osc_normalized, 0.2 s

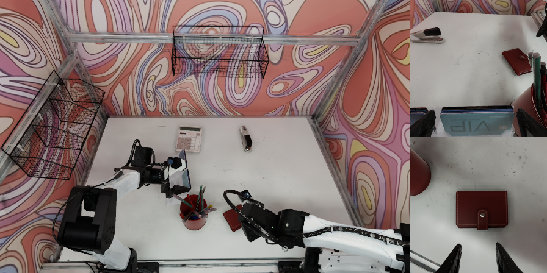R 149 -104 94, 44 21 -87, 44 -90 1, 39. L 305 123 122, 16 -88 -44, -98 -17 -1, 94. Camera -115 59 891, 63 -2 -77, -1 -100 1

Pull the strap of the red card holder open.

[0.000, 0.000, 0.000, 0.000, 0.000, 0.000, 0.19, -0.003, 0.003, -0.004, -0.002, 0.004, 0.000, -1.00]
